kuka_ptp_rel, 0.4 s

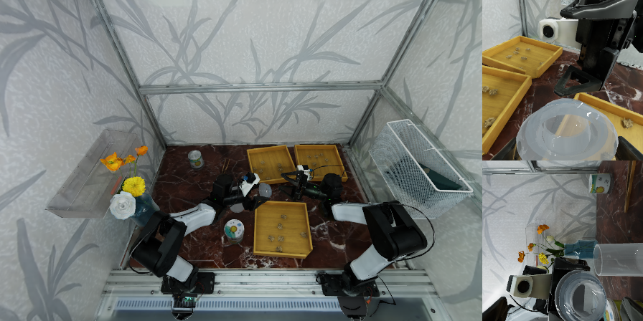R joints 15 95 36 59 -56 90, 337 -72 195, 34 94 -1, -1 0 -100, 93. L joints -28 86 39 29 40 6, 303 16 172, 33 -91 -25, -92 -36 11, 73. Camera -125 69 888, 64 4 -76, 2 -100 -3

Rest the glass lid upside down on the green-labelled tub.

L: PTP_REL {A1 -0.41, A2 5.14, A3 -1.59, A4 13.47, A5 1.60, A6 -2.83}
L: GRIP(67.8)
